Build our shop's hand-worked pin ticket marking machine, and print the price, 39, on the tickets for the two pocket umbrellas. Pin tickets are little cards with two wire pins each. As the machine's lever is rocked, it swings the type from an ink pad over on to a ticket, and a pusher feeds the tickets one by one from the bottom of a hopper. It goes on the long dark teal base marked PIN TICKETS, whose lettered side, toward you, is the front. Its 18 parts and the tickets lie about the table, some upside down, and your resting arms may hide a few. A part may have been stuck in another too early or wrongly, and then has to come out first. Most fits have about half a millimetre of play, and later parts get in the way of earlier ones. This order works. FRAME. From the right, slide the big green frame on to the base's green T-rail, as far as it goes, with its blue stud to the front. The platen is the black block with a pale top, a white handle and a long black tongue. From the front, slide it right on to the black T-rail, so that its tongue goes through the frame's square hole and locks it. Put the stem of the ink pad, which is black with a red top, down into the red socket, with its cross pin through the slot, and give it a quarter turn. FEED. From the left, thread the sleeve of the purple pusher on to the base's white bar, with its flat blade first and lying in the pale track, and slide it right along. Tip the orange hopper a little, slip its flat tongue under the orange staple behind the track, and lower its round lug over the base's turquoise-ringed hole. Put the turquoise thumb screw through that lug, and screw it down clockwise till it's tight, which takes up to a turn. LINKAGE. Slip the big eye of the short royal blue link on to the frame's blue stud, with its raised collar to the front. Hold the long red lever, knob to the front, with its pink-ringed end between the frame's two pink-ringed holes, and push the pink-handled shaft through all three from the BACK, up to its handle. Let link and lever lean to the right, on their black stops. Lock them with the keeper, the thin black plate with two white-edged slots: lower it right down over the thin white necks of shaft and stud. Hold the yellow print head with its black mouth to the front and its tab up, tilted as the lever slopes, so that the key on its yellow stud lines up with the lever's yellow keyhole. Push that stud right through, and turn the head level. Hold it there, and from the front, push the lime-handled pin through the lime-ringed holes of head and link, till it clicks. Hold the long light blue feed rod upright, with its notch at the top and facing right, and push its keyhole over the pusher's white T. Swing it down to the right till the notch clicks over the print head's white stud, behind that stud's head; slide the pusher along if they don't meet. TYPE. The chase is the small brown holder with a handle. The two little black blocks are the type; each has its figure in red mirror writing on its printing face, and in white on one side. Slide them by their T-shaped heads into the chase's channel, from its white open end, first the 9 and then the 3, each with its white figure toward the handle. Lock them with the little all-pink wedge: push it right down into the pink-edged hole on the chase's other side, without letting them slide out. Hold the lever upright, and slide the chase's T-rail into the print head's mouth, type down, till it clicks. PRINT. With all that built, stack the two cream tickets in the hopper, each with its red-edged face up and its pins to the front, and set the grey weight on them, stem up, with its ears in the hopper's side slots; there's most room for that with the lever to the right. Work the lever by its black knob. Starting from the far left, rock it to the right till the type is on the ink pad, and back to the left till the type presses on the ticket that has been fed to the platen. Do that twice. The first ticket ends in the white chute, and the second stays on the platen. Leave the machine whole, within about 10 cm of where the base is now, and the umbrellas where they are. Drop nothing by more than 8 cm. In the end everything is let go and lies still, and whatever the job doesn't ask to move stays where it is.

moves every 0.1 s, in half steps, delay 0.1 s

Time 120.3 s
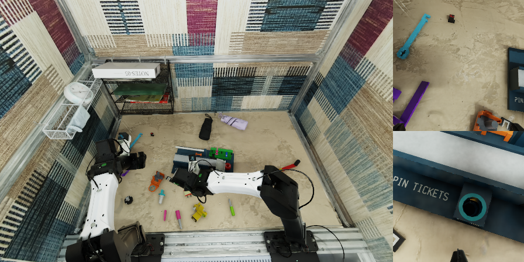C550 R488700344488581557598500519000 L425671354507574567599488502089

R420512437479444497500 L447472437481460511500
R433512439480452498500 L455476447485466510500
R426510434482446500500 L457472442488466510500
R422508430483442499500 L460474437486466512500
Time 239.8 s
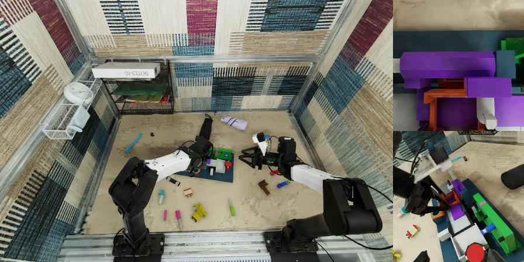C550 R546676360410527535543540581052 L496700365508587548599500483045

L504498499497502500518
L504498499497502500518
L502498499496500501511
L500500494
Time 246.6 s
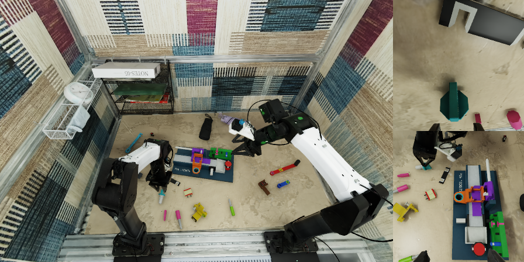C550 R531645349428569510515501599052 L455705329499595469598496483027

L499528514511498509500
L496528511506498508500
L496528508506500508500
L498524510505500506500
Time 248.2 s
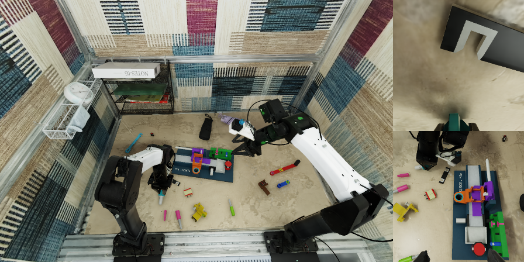C550 R531645349428569510515501599052 L454711330495596472599500484015

L501500502500500500495
hold
hold
hold
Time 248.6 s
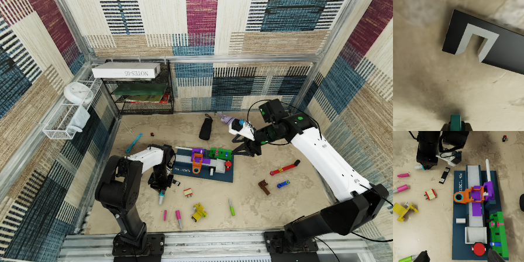C550 R531645349428569510515501599052 L454711330495596472599501484010

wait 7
L500498500500500500495
L500498500500500500495
L500498500500500500495
L500498500500500500495
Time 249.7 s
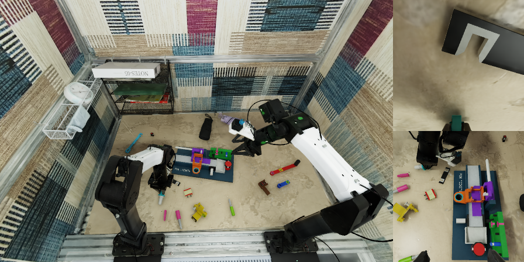C550 R531645349428569510515501599052 L454711330495596472599501484008

L500498500500502500495
L500498500500500500505
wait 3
L497480500
L496460501501498502500
L498454513510498505500
L498452520519498507500
L502456530527496511500
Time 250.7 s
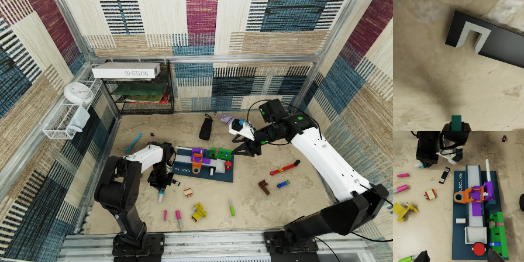C550 R531645349428569510515501599052 L454707331494596474599502484008

L503460537533494514500
L506458547541492515500
L509452558550490516500
L514444566557488512500
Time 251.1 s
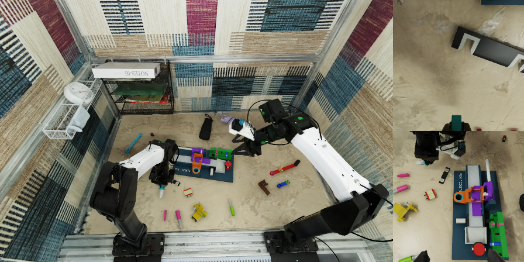C550 R531645349428569510515501599052 L456701335488599488598511485008

L518436574562488508500
L521432574564486504500
L522428573565484503500
L525420570567482498500
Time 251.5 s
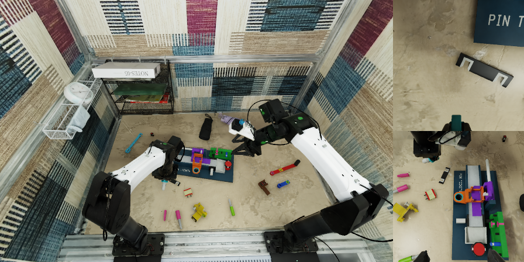C550 R531645349428569510515501599052 L460692342484598512598517491008

L524414569567480496500
L526406567568478490500
L524400566569476486500
L526400565568472484500
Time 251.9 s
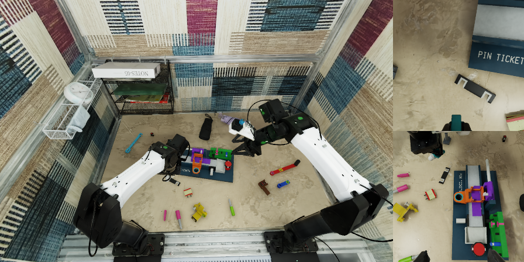C550 R531645349428569510515501599052 L464682347484592536599516502008

L529402562570470483500
L539418564568466484500
L549432564569464486500
L559462560563464488500
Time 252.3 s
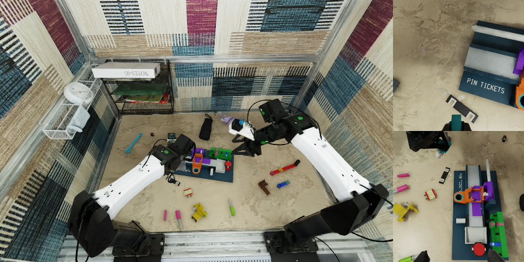C550 R531645349428569510515501599052 L470673352483581556598510515008

L568490555559464492500
L568510550554466493500
L565518537551472496500
L560522528550476494500
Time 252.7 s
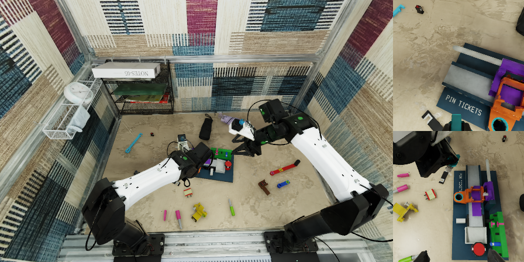C550 R531645349428569510515501599052 L482677355476569568596508526008

L551520520546480495500
L543524514540482495500
L535520510537484495500
L526512509533488493500
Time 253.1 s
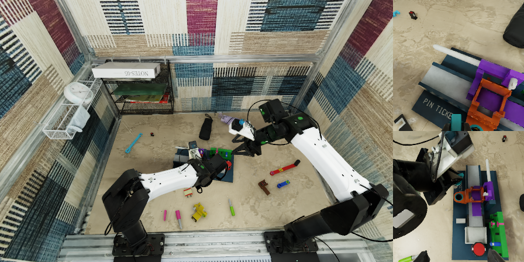C550 R531645349428569510515501599052 L491683355472559576595505531008

L516512507527490495500
L509512508523492496500
L506512508520492496500
L504512505517494499500
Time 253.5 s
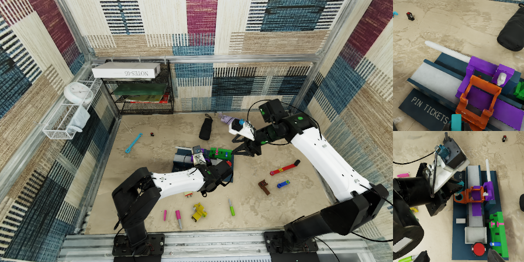C550 R531645349428569510515501599052 L493686355471554579594503533008

L503508503516494497500
L500510506514496498500
L497512505513496500500
L494514505511496501500
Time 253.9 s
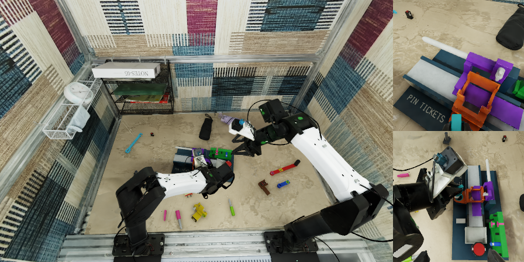C550 R531645349428569510515501599052 L494688355471553580594502534008

L494508505510496499500
L495502507510496499500
L495498507512496498500
L495498507512496498500
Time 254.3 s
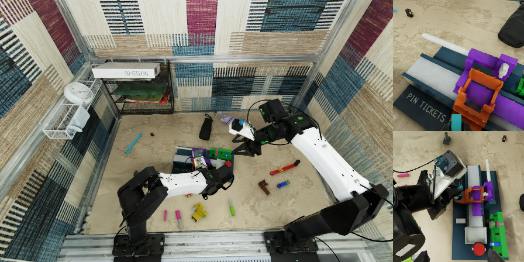C550 R531645349428569510515501599052 L494690354470553580594503534008

L495498507510496499500
L495498507510496499500
L497498505508496501500
L497498503507498499500
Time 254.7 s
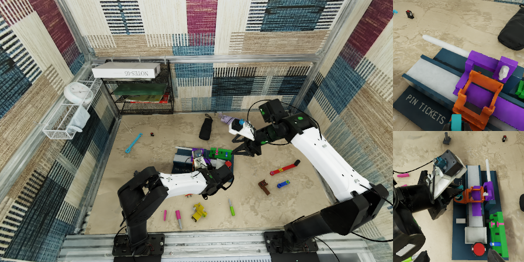C550 R531645349428569510515501599052 L494690355469550581594501535008

L498500501
hold
L501496502
hold
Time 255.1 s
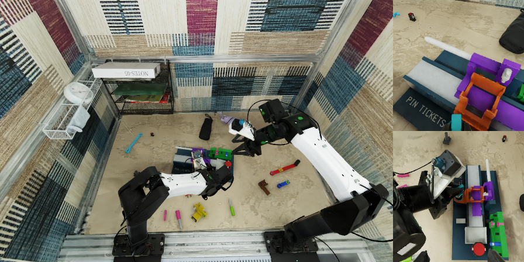C550 R531645349428569510515501599052 L493690355469549582593500536008

hold
hold
L500500500500500500506
L498500501
L500502503
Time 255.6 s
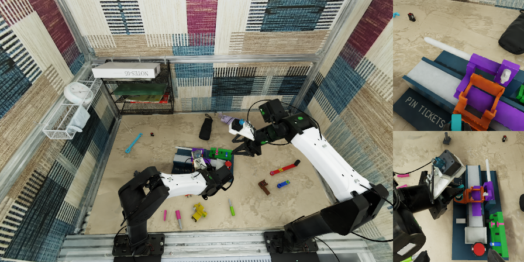C550 R531645349428569510515501599052 L493690355469549582593500536008

L500504503
L500506503
L500508503
L498512504
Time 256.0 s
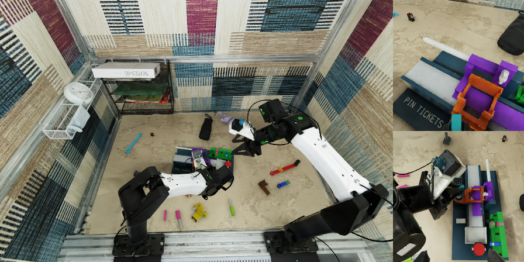C550 R531645349428569510515501599052 L494690356469548582593499536008

L497516503
L496518501
L497522500
L496522501
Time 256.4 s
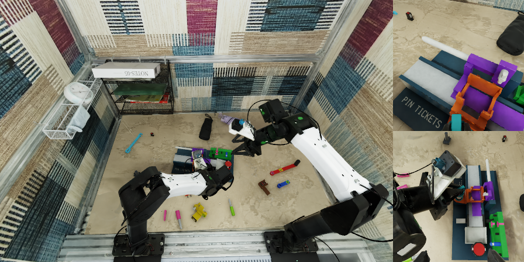C550 R531645349428569510515501599052 L494691356470548582593498536008

L497520503
L496520501
L498520501
L497520500
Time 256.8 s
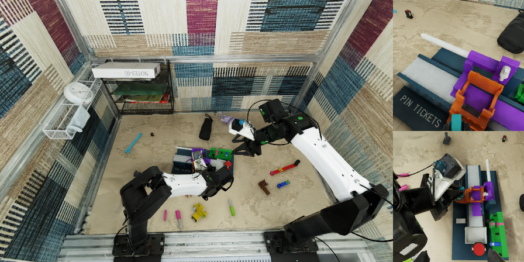C550 R531645349428569510515501599052 L494692356470548582593498536008

L496520501497500505500
L494516500
L496514501
L496512501
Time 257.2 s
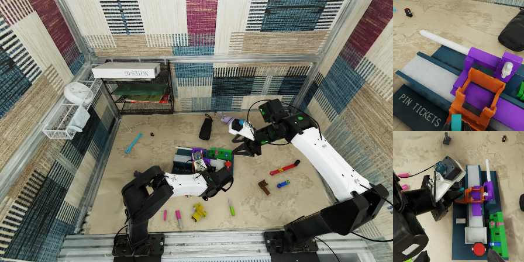C550 R531645349428569510515501599052 L494693356470548582593498536008

L496512501
L494512500
L494512500
L497510500
L499506498
hold
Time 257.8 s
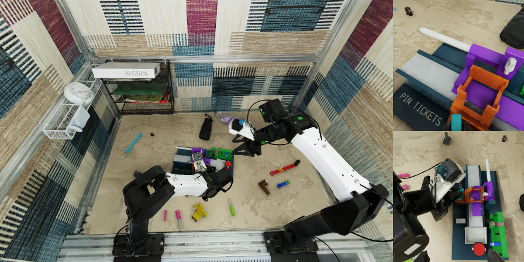C550 R531645349428569510515501599052 L494695355469549582594500535008

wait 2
L501504502
L501510502
L501512502500500497500
L500516500
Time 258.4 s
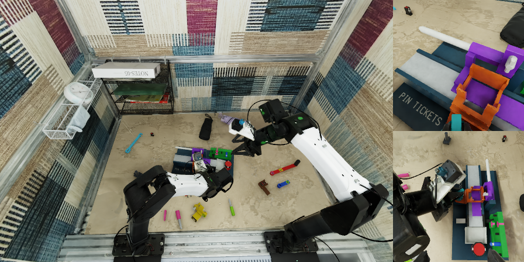C550 R531645349428569510515501599052 L494696355469549582594501535008

L500518500499500498500
L500514500
L501510502
L500506500
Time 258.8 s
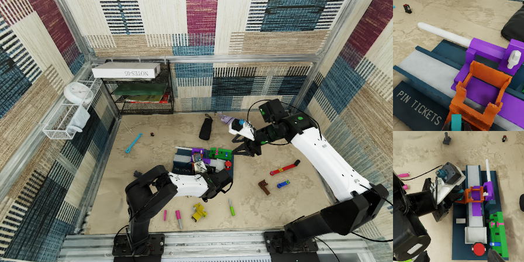C550 R531645349428569510515501599052 L494697355469548582594500535008

L500508500
L500506500
L500506500
L500506500
L500506500
L500506500
L500506500
hold
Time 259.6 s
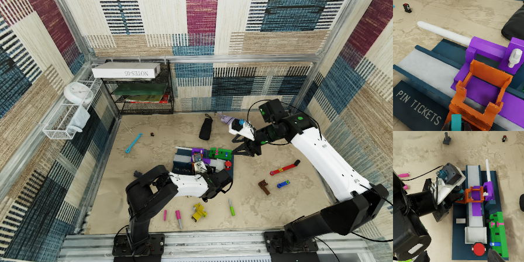C550 R531645349428569510515501599052 L494698356469548582594500535008

hold
hold
hold
L507496502502510499508
